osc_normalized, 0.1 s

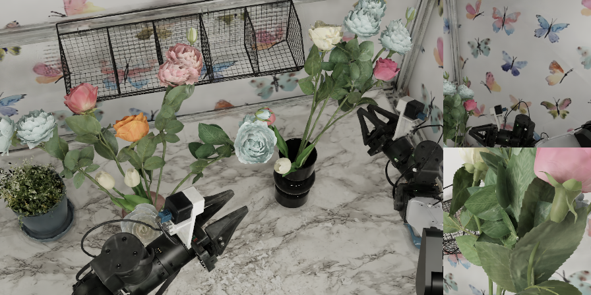R 448 -331 315, 92 36 17, 40 -86 -33, 33. L 111 55 605, 41 -89 19, -91 -41 2, 33. Camera -377 176 1460, 57 -12 -81, -21 -98 0

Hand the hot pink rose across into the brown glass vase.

[0.032, 0.010, 0.004, -0.002, 0.002, 0.003, 0.30, 0.000, 0.000, 0.000, 0.000, 0.000, 0.000, 0.31]
